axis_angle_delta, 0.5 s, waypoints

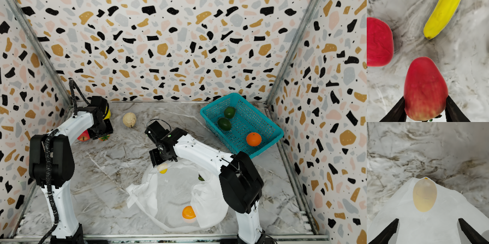R 319 6 108, 29 16 -94, 35 -94 -5, 77. L 477 308 67, 31 16 -94, 44 -90 -1, 47. Camera -121 -55 888, 63 -2 -77, -1 -100 1

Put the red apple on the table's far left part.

right position: -0.2 0.4 0.0; rotation: 0.76 0.36 0.54 1.3; gripper: 7.6
left position: 1.2 -0.6 1.9; rotation: -0.24 -0.91 -0.34 4.4; gripper: 3.6
